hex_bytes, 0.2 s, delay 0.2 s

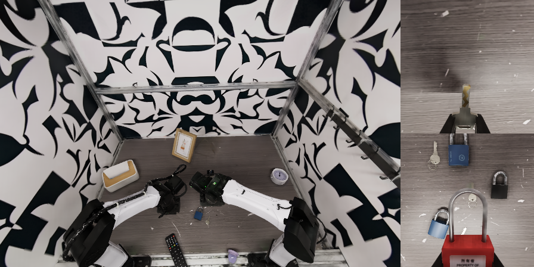R 37 740 290, -1 97 26, 100 1 2, 38. L -155 834 272, 5 100 3, 100 -5 1, 21. Camera 877, -1 72 70, 100 2 0

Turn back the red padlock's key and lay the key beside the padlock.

8097FF7FF800800800FFF80F7FF8428077FD7FAD75
